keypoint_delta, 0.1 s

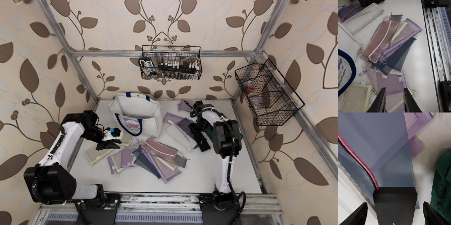R 183 849 520, -1 100 3, 94 0 35, 76. L -263 681 345, 66 75 -2, -3 0 -100, 25. Camera 896, -1 78 63, 100 1 0

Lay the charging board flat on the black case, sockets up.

R500527501498500489506500493 L500500500500500504500500495
